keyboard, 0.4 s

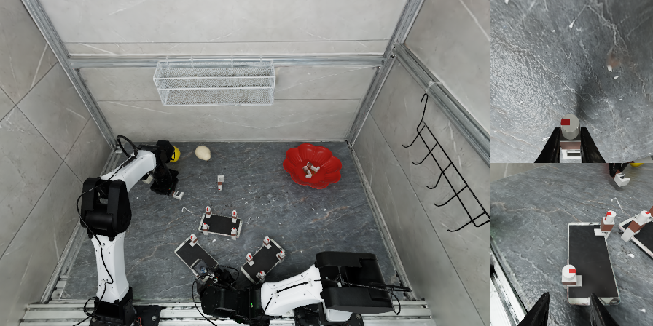R -128 804 218, -64 53 56, 66 0 75, 39. L -300 829 549, 2 100 5, 32 -5 95, 17. Camera 879, 0 76 65, 100 0 0

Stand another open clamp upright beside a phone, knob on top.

L> a29 r21 s80 i12 e4 j25 x17
